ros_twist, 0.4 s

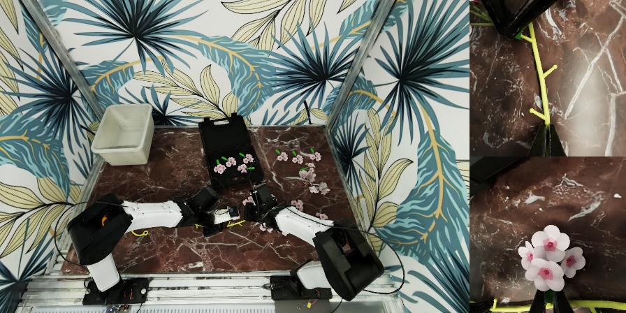R 262 -150 25, 40 30 -87, -1 -94 -33, 9. L 213 -47 14, 5 -56 -83, -99 -13 2, 4. Camera -99 -74 880, 60 -2 -80, -2 -100 1

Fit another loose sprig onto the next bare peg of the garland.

right_twist: {linear: {x: -0.059, y: -0.010, z: -0.025}, angular: {x: -0.11, y: -0.08, z: 0.01}}
right_gripper: {position: 0.002}
left_twist: {linear: {x: 0.005, y: -0.002, z: 0.003}, angular: {x: 0.00, y: -0.02, z: 0.00}}
left_gripper: {position: 0.000}
